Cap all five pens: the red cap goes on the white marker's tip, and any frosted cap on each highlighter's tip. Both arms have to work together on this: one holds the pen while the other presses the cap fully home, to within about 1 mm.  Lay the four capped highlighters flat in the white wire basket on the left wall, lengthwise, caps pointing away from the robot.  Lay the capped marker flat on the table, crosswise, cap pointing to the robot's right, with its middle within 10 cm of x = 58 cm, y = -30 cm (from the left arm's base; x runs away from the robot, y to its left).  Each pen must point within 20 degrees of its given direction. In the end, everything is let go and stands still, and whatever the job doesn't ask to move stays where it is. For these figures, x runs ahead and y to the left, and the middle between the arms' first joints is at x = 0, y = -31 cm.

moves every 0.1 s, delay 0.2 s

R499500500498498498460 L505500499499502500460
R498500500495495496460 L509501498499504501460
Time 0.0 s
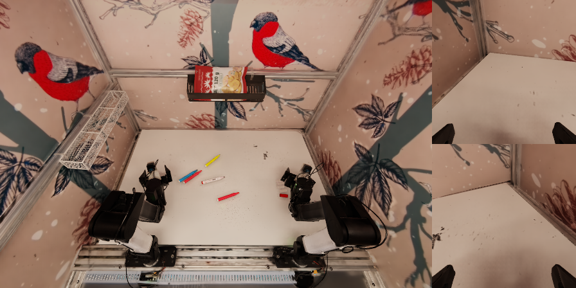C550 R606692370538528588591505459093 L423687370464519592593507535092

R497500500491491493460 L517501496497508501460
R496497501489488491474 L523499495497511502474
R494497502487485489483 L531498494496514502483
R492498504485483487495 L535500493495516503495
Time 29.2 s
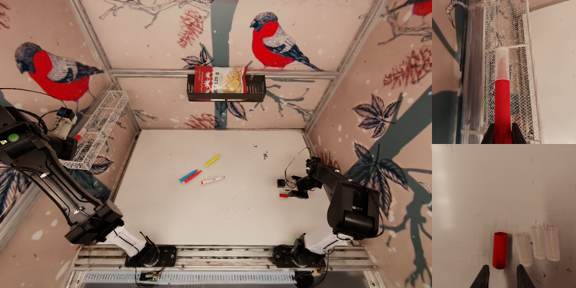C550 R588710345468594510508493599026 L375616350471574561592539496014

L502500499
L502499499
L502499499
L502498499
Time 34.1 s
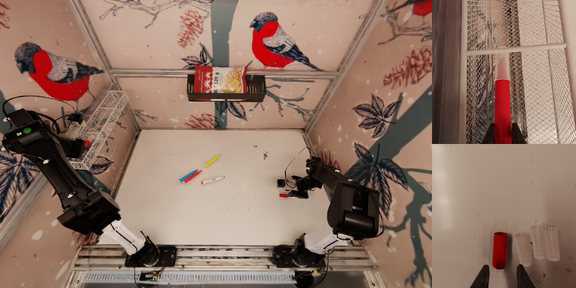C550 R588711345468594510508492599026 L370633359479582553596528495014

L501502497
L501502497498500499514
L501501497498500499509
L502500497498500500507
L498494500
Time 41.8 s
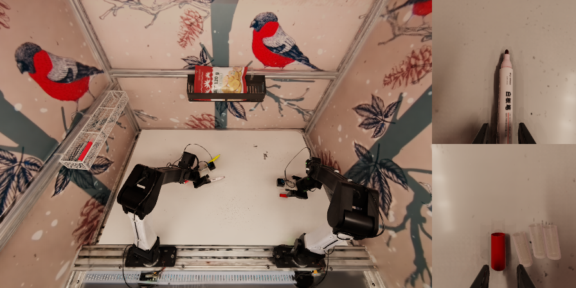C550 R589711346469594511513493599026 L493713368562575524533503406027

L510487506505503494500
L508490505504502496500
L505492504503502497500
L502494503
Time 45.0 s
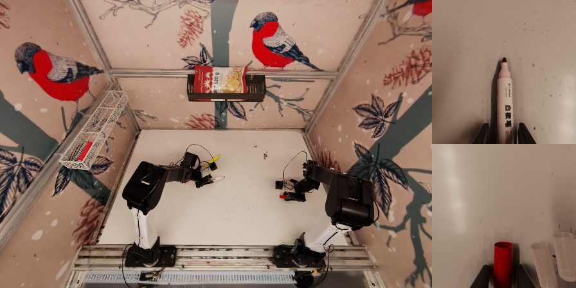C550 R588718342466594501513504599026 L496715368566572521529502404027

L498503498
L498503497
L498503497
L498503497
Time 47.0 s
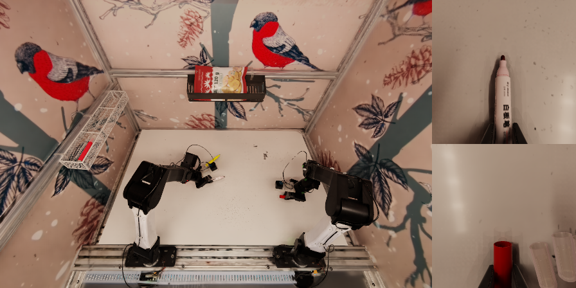C550 R588718343466594500513504599016 L496716368566572521530501404015

R500498500501500500485 L499500498500500500486
R500498500 L499499498
R501491503504500499490 L499492499502500500490
R501483505508500498490 L500485501503500499490
R502469510514500497490 L501472503507500498490
R503456514520500495490 L501458506511500496490
R499451516523500494490 L500444508515500494490
R493453515524499494490 L499435509519501492490
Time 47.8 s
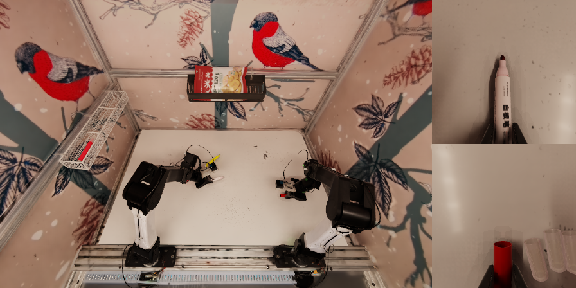C550 R588714344468594507513498599016 L496715368565573521530501405015

R479463514521498496490 L497446506512501493490
R468471515519497498490 L496460502504502494490
R464476518517497500490 L495472501498503495490
R462480519517498501490 L495472501496503495490
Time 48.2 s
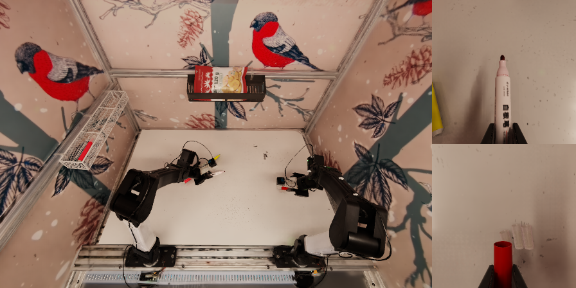C550 R585701348472593525510477597016 L496701368567568529530510405015

R461480521518499501490 L495468502497504494490
R460481521518500501490 L496468500496504493490
R460479523519500502490 L495469497496504493490
R460478525520501502490 L494469496495504493490
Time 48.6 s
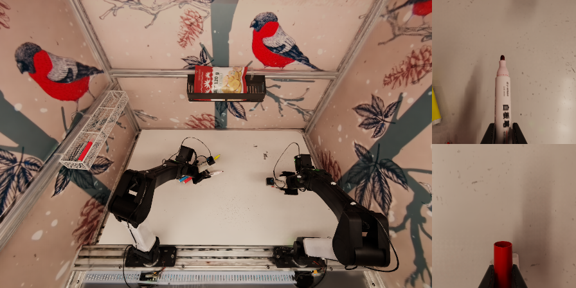C550 R572698350470590532503467594016 L493699367567571522530502405015

R460477525521501503490 L494470495495504493490
R458475526522501504490 L494469495495504492490
R458473527522501504490 L494470494495504492490
R458471527522501505490 L494471493495504492490
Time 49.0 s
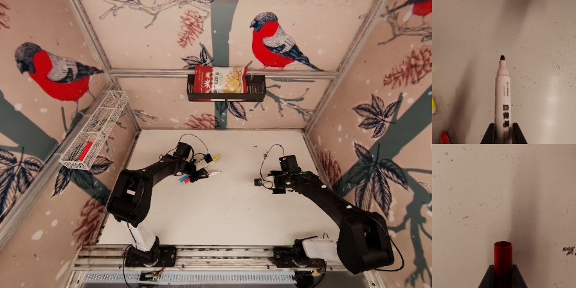C550 R558697353469586540498458591016 L491696365567573515530492405015

R457471528522501505490 L494472494494504492490
R456473528521501505490 L494472494494504492490
R455473528521500506490 L493474493494504492490
R454469529522500507490 L493478492492504492490
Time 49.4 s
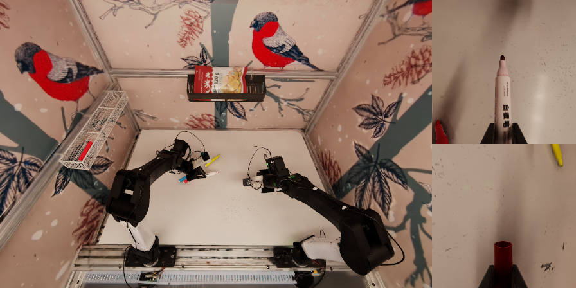C550 R547694356467581548494447585016 L488693363568573508529484406015

R452464531523500508490 L494480491491504492490
R453461531523500508490 L495481492492504492490
R462460529521501509490 L497482494495503492490
R467460526519502510490 L503483497497502492490
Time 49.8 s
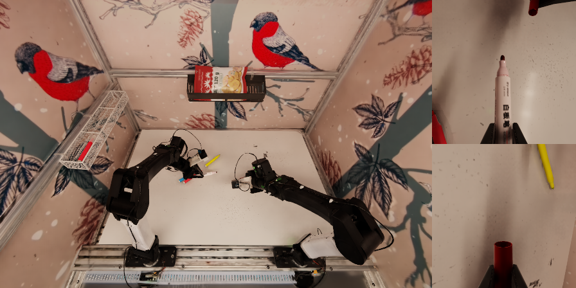C550 R533696359466577554488439579016 L485689360568573499526474407015

R470462522516503510490 L508484500498502492490
R469464519515502509490 L511484503499501492490
R471465517513502509490 L512484504500501493490
R475465517513502509490 L512484503500501493490
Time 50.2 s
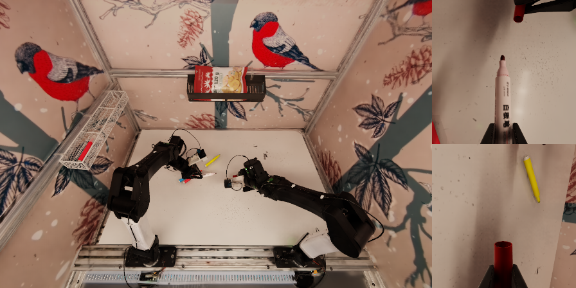C550 R526694361465572559488434574016 L484688359569572495525469408015

R477466517512502510490 L512485503500501493490
R478466516512502510490 L511486503500501493490
R478467515511502510490 L510486503499500493490
R478466515511502510490 L510486503500500492490
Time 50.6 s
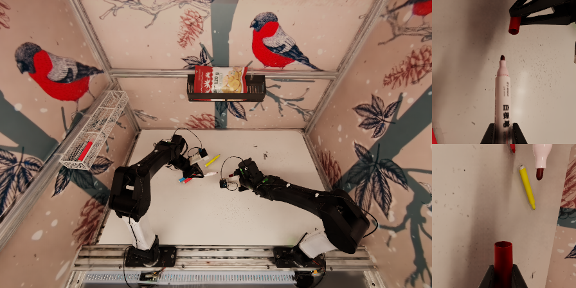C550 R521693362465571561487431571016 L486687359569572493525468408015

R478466515511502510490 L510485504500500492490
R481467515511502510490 L509486504500500492490
R484467514511502510490 L508486504501501493490
R486468514510502510490 L508486503501501493490
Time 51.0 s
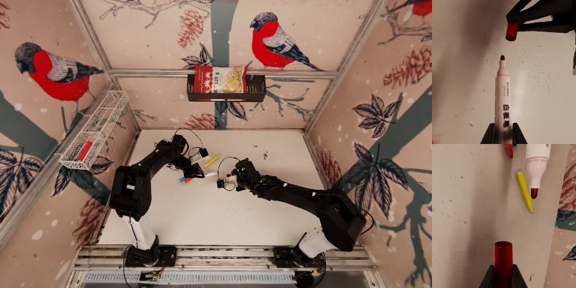C550 R518693362465570562487431571016 L487687359569572493525467409015

R487468514510501510490 L507486503501501493490
R487468513510501510490 L507487503502501493490
R486468513510501510490 L506489503502500493490
R488470512509501509490 L504492502501500495490
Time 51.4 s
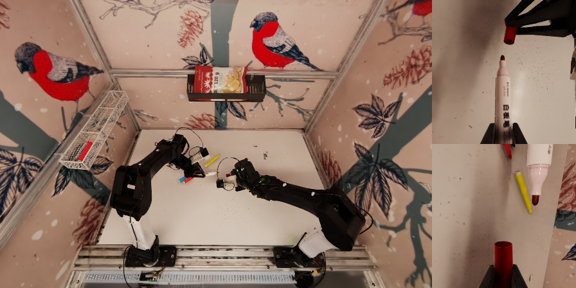C550 R517693363465569563487430570016 L488686359570571492524466409015

R490474510508501508490 L502495502501500497490
R494481507505501505490 L501496501
R497487503503500503490 L500498502
R499491501 L500498502
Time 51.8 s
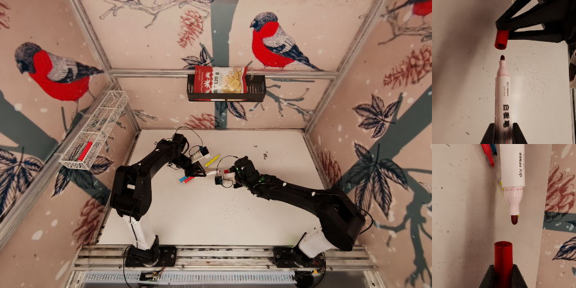C550 R515687366461563567492425566016 L489684359573568491522464409015

R500495500 L499499501
hold
R501502499
R500502499
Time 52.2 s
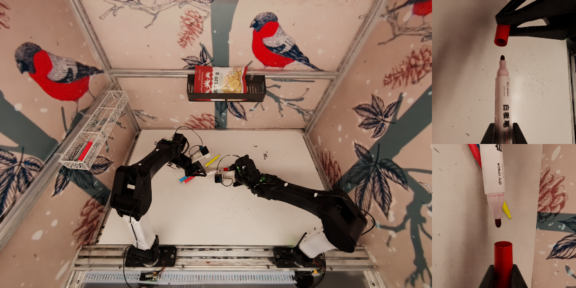C550 R514684366460560569494423564016 L489684359573568492522464409015

R500502499
R497503496 L501500500
R494504493499498499490 L502500499
R491504491499497499490 L503500498501501500490
R492504492499497499490 L504500497500502500490
R493504492499497499490 L505500495
R491504491499496500490 L506500494
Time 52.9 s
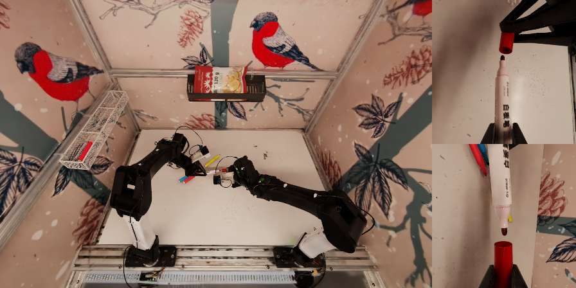C550 R512684365459560568493423564016 L489683360573567492522465409015

R489504489499495500490 L506500494500503500490
R489504489499495500490 L506500495
R487504487499494501490 L507500494500503501490
R485504486499493501490 L509500493501504501490
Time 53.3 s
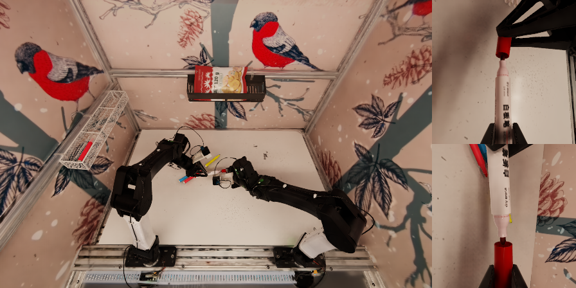C550 R512684364459560568492423563016 L491683359574567491521465409015

R477500483498490504490 L513497495502504498490
R469495480499487507490 L517493497504505496490
R464491478499484509490 L520490498504505493490
R462489478499484511490 L521488499504504492490
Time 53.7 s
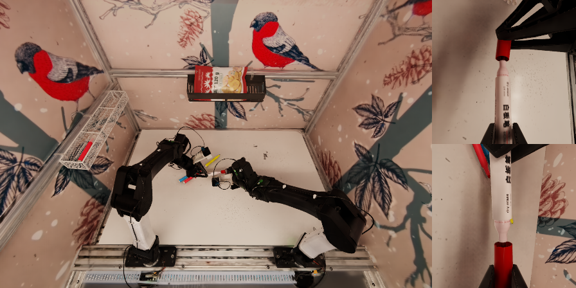C550 R510684363459561568490423563016 L491684358573568490519465408015

R461487479499484512490 L521487501504504491490
R462487479499484512490 L521487501504503491490
R464486480499485511490 L519487503504503491490
R462485479499484512490 L519486503505504490490
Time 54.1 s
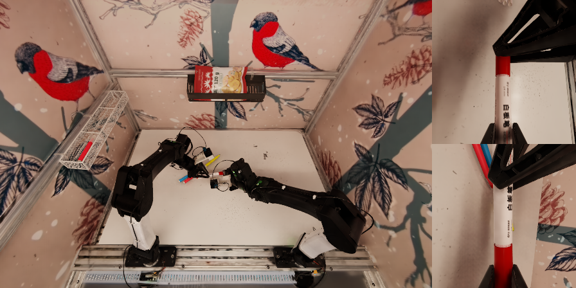C550 R508684361455560566489423563016 L493683357573567489517466408015

R460484478499483513490 L521485504506504490490
R458483477499482514490 L522483504506504489490
R456481475499481515490 L523482504507504488490
R453480474499480515490 L524481504507505488490
R453480474499480515490 L525481504507505488490
R453480474499480515490 L525481504507505488490
R453480474499480515490 L524481504507505488490
R453480474499480515490 L524481504507505488490
R453480474499480515490 L524481504507505488490
R453480474499480515490 L525481504507505488490
R453480474499480515490 L525481504507505488490
R453479474500480515490 L524481504507505488490
R453480474499480515490 L524481504508505488490
R465486481499485512490 L518487504506504491490
R477493488499490508490 L511492503504502495490
R489499493499495504490 L505497501502501498490
R501505499499500500490 L498501500500500501490
R501505499499499500514 L498501499
R502505499499499500512 L497501499
R502504499499499500510 L497501499
R504505499 L496501498
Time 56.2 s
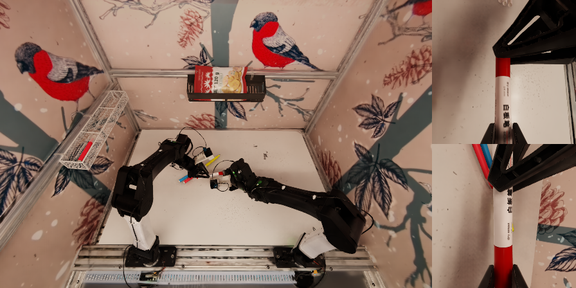C550 R508684361455560566489423563016 L493683357573567488517465408015

R513502498 L488500498
R522499496 L479499499501500501490
R534500494497499499500 L484503514505500502490
R542506491494499497500 L494506527509500502490
